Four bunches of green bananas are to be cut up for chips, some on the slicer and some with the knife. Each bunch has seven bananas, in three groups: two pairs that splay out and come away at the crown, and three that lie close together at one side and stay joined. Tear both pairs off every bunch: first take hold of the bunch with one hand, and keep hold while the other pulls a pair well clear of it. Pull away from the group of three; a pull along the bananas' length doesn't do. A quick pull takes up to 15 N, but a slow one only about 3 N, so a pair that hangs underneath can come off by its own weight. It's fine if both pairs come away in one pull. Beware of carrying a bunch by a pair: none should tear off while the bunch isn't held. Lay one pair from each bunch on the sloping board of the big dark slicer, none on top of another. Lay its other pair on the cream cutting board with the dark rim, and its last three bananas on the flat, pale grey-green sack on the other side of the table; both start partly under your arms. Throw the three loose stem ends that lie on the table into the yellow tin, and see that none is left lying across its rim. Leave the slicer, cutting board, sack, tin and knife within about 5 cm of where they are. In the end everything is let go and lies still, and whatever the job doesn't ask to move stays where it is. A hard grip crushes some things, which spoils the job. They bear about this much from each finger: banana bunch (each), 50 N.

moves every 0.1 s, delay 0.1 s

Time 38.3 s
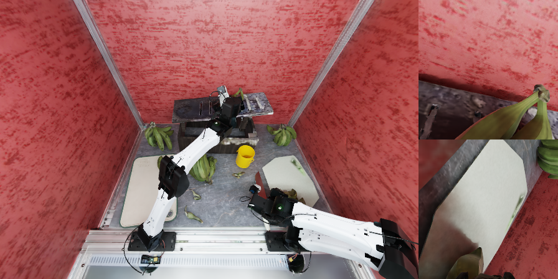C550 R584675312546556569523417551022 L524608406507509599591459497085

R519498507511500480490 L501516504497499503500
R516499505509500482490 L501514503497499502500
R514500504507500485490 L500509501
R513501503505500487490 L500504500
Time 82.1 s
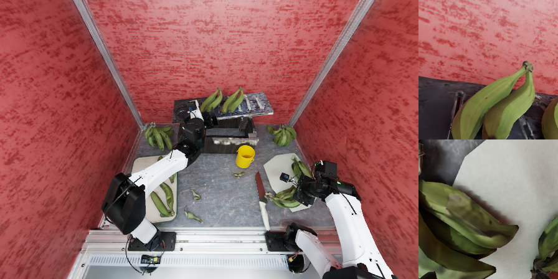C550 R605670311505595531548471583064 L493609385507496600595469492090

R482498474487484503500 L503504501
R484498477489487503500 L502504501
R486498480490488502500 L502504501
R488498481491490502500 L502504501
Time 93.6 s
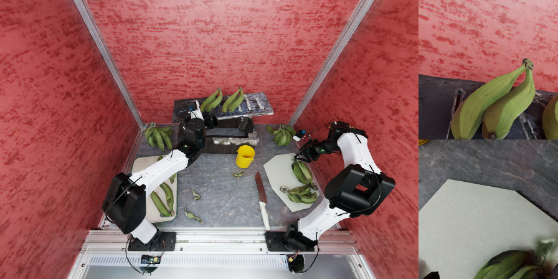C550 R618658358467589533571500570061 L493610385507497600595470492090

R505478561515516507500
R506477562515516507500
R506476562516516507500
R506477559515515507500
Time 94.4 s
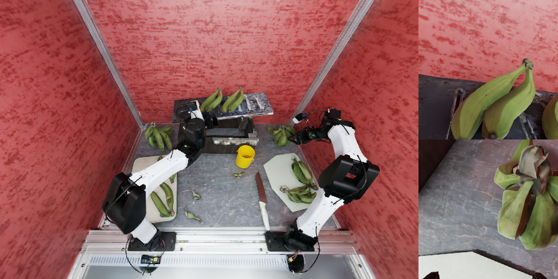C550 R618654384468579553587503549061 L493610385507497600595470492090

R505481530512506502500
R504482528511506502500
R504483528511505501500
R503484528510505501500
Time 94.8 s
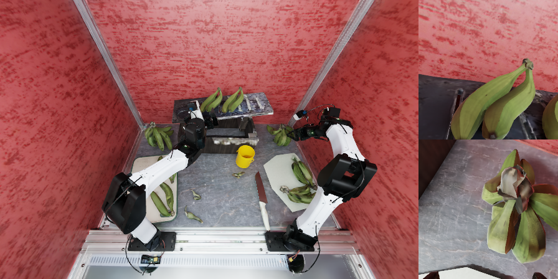C550 R619653388469576557590503544061 L493610385507497600595470492090

R503483527511504501500
R504482527511504500500
R505481527511504500500
R505482524510503499500
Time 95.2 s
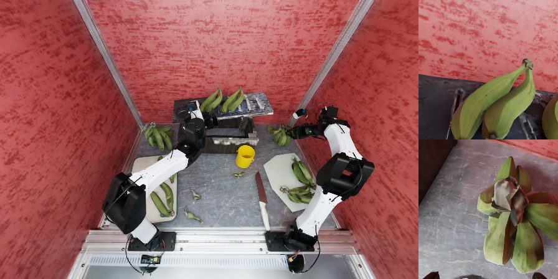C550 R619653391470575559591505540061 L493610385507497600595470492090

R504482521510502499500
R504483518509502498500
R504483517509501498500
R504483516509501498500
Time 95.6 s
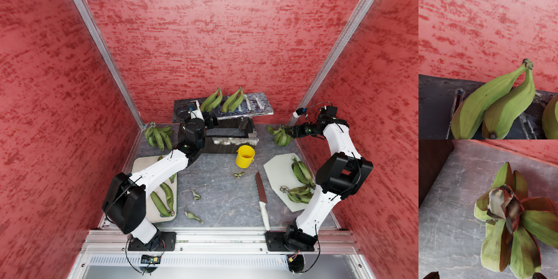C550 R619653393470574560592506539061 L493610385507497600595470492090

R505483516509501498500
R504485514508501498500
R503490510506500499500
R501495506504500499500
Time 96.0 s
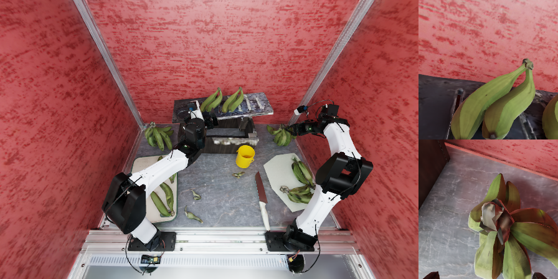C550 R620649396471571565592502538061 L493610385507497600595470492090

R500499503
hold
R499502499
R499503498
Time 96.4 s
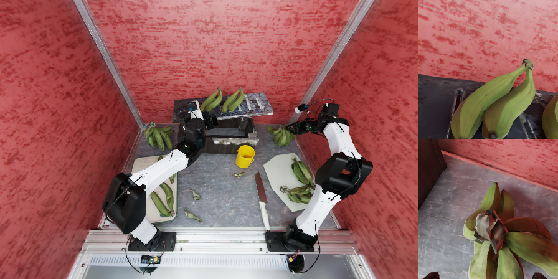C550 R620648398472569567592500538061 L493610385507497600595470492090

R499503498
R499503498
R499503498
R499503498
R500503498
R500501498
hold
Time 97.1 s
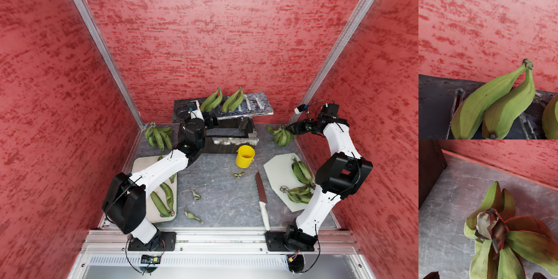C550 R620649398472569567592501538061 L493610385507497600595470492090

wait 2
R497509510
R494518521
R490527530
R490531536
R496516528502502498500
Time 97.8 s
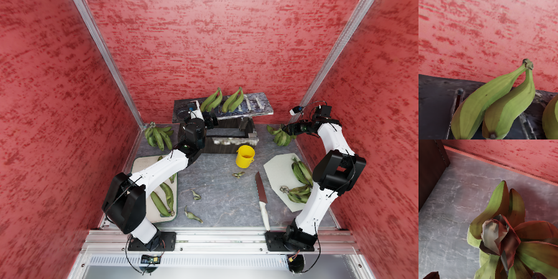C550 R616657402469570564591504540061 L493610385507497600595470492090

R501506525503502496500
R503501524504502496500
R503504520503502497493
R503505513501502497493
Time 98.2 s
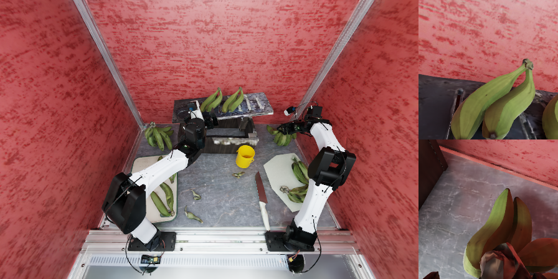C550 R614661408468570564591503541060 L493610385507497600595470492090

R504502507500502497486
R503501506500502498486
R502501505500502499486
R501501504500501499486
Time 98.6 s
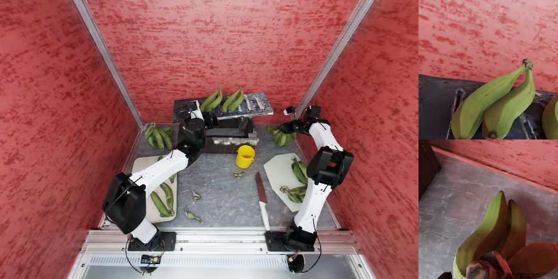C550 R614662410471570565592502540042 L493610385507497600595470492090

R500501503500500499486
R499501502500500500486
R498501501500500500486
R498501501500500500486
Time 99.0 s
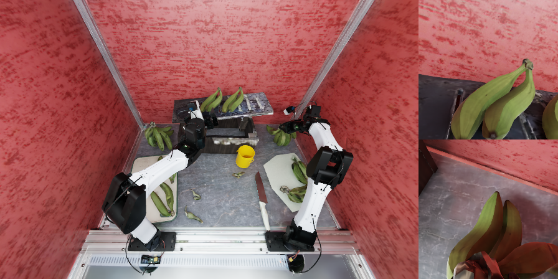C550 R615662410472570565592501539027 L493610385507497600595470492090

R498501501500500500486
R498501501500500500493
R498501501500500500493
R498494500500500500493
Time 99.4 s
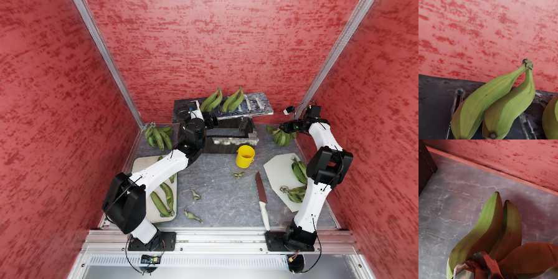C550 R615662410472570565592501539027 L493610385507497600595470492090

R497487499
R495477496
R493467493
R490457490
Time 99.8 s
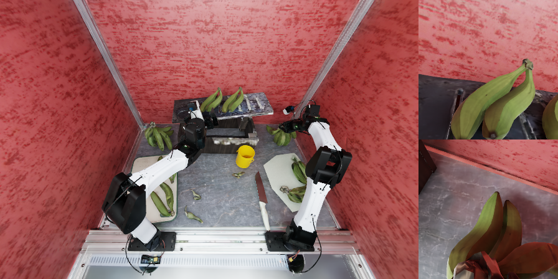C550 R615662411473571564592500538027 L493610385507497600595470492090

R488448486
R490450488504499502490
R494450493507498501490
R497450498510498500490
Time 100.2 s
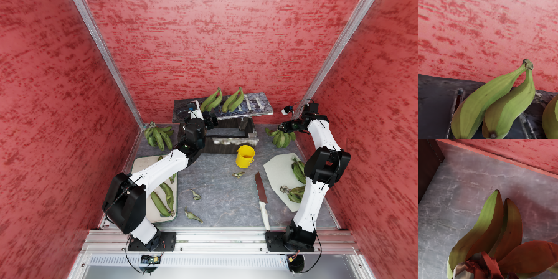C550 R612661408473576558593504538027 L493610385507497600595470492090

R498450499511498500490
R499450502513498500490
R500450503513498499490
R499450503513498499490
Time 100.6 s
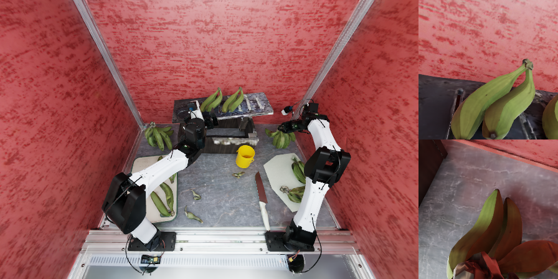C550 R612661406472577557592506538027 L493610385507497600595470492090

R499452504513498499490
R500453507514498498490
R501456508514499497490
R502461508513499497490
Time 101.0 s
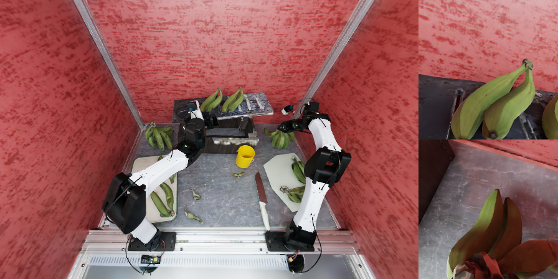C550 R610660405470577556592509538027 L493610385507497600595470492090

R502471507511499497490
R502484508507499498490
R504499507503500498490
R504510505
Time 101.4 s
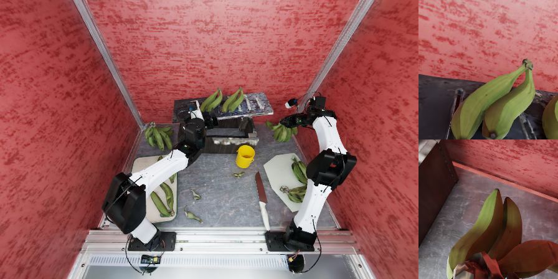C550 R610646407470570565592502540027 L493610385507497600595470492090

R504515503
R503515502
R503515502
R503515502
R503515502
R503514502
R503514501
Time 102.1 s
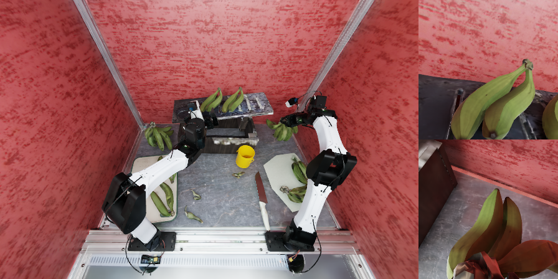C550 R610646407470569566592501540027 L493610385507497600595470492090

R503512500
R502508499
R501503499
hold
